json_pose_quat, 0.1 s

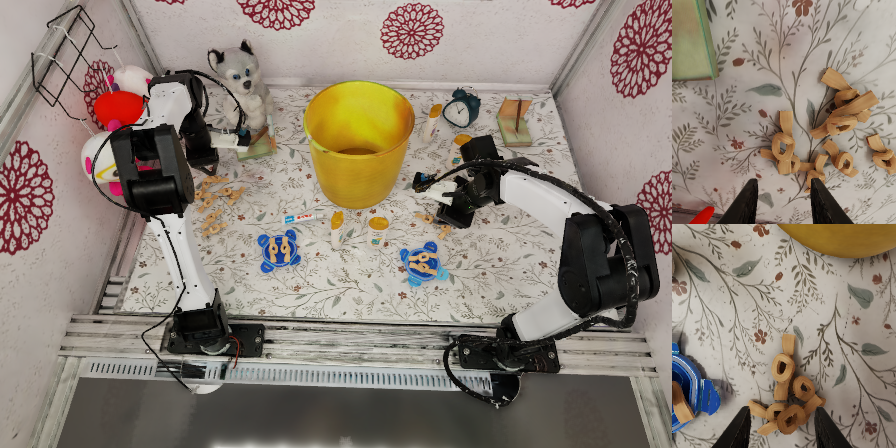R 300 -177 68, 21 32 -92, 94 -32 11, 40. L 407 385 72, -1 0 -100, -96 -28 1, 35. Camera -190 34 873, 49 3 -87, 5 -100 -1
{"right": {"position": [0.300, -0.177, 0.068], "rotation": [0.066, -0.792, -0.579, -0.183], "gripper": 0.040}, "left": {"position": [0.407, 0.385, 0.072], "rotation": [0.002, 0.801, -0.599, -0.004], "gripper": 0.035}}

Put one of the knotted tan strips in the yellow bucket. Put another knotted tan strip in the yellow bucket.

{"right": {"position": [0.300, -0.176, 0.066], "rotation": [0.068, -0.792, -0.578, -0.183]}, "left": {"position": [0.408, 0.385, 0.070], "rotation": [0.001, 0.802, -0.597, -0.001], "gripper": 0.036}}
